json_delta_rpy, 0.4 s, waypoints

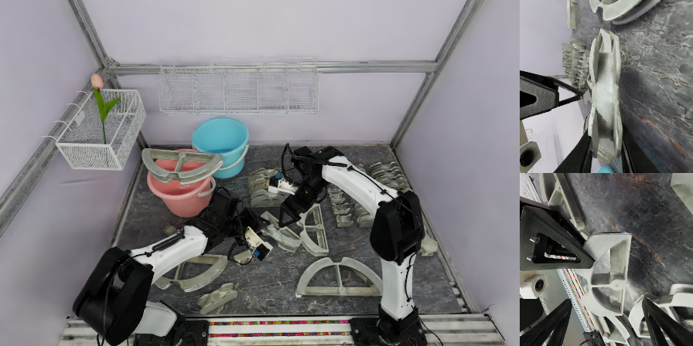R 290 -32 141, -31 48 -82, 70 -47 -54, 86. L 275 40 118, 30 -76 -58, -36 47 -80, 30. Camera -122 62 864, 64 -1 -77, -1 -100 0

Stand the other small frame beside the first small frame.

{"right": {"position": {"x": 33.1, "y": -39.8, "z": -0.5}, "rotation": {"roll": -12.8, "pitch": -1.0, "yaw": -12.5}, "grip": 0.87}, "left": {"position": {"x": 16.3, "y": 4.1, "z": -2.4}, "rotation": {"roll": 0.4, "pitch": 12.0, "yaw": 6.8}, "grip": 0.00}}
